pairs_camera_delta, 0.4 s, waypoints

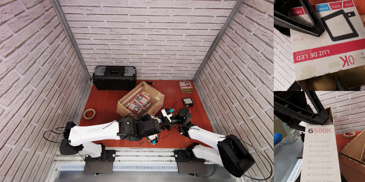R 110 201 697, -99 9 -9, -13 -63 76, 37. L 54 165 653, 30 -12 95, -75 58 31, 51. Camera 893, 2 -63 -78

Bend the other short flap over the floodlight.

R: position x=+0 y=+2 z=+4 rotation rx=-1.4 ry=+0.7 rz=-0.5 grip=-2 | L: position x=+2 y=-4 z=-4 rotation rx=+0.5 ry=+1.2 rz=-0.9 grip=-1
